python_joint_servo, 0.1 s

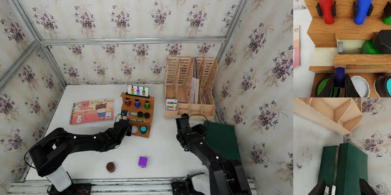R joints 10 71 31 -18 51 -19, 272 -384 105, 48 -70 -52, -1 -60 80, 51. L joints -48 101 45 18 -29 -21, 348 38 77, 83 -19 -52, -22 -98 0, 15. Camera -127 -76 873, 65 -1 -76, -2 -100 0
right.servo_j([0.175, 1.236, 0.535, -0.313, 0.896, -0.337])
right.gripper.move(0.051)
left.servo_j([-0.843, 1.754, 0.785, 0.320, -0.510, -0.359])
left.gripper.move(0.015)

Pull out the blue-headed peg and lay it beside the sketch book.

right.gripper.move(0.052)
left.servo_j([-0.867, 1.712, 0.732, 0.312, -0.540, -0.378])
left.gripper.move(0.000)
